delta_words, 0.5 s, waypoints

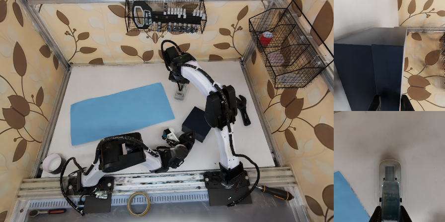R 80 739 631, 16 87 47, 96 -2 -28, 17. L 127 807 350, 55 21 81, 12 -98 17, 21. Camera 875, 0 86 51, 100 -1 0

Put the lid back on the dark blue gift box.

R right 0 close 5 L left 1 up 10 near 1 tipaway 0 close 1
